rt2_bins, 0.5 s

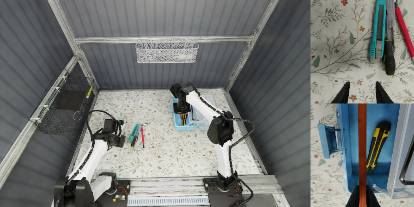R 402 -113 131, 15 -6 -99, -3 -100 5, 8. L 239 278 83, 37 -10 -92, -24 -97 1, 37. Camera -122 54 884, 63 0 -77, -2 -100 -2

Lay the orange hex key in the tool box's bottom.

0 130 126 127 128 129 129 255 128 128 128 128 128 128 153
